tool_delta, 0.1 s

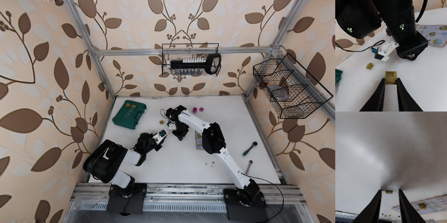R 67 865 472, 13 98 -13, 68 0 74, 35. L -57 799 444, 59 42 69, 62 31 -72, 25. Camera 881, -3 78 63, 100 4 0

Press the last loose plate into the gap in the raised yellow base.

R497498503500498501499 L500500500500500500475
